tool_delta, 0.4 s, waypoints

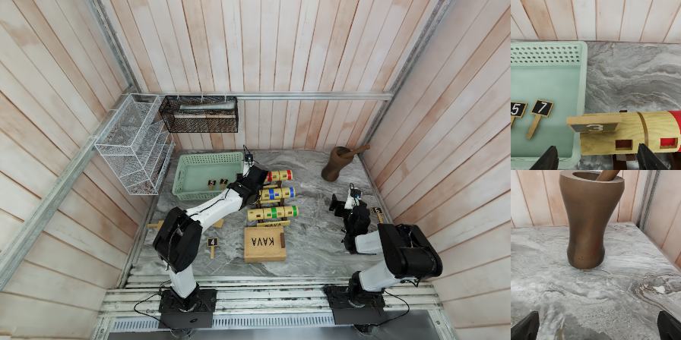R 398 795 492, 16 23 96, 99 -1 -16, 93. L -29 719 556, -7 55 83, 100 2 8, 62. Camera 904, 0 77 63, 100 0 0

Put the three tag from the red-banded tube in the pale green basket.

R500500500 L504498526502505496501
